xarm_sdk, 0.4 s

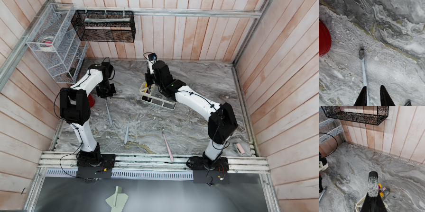R 411 28 271, 79 47 -39, 48 -88 -9, 6. L 358 284 83, 2 11 -99, 34 -94 -10, 19. Camera -198 -47 961, 50 2 -87, 3 -100 0
right.set_servo_cartesian([410.7, 27.9, 271.5, -167.7, -66.5, 17.2])
right.set_gripper_position(51)
left.set_servo_cartesian([357.9, 284.5, 82.6, -174.4, -3.0, 19.7])
left.set_gripper_position(176)

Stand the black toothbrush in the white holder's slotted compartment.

right.set_servo_cartesian([433.4, 42.5, 298.1, -159.8, -71.4, 10.0])
right.set_gripper_position(0)
left.set_servo_cartesian([347.6, 296.7, 83.6, -171.2, 0.1, 21.5])
left.set_gripper_position(178)
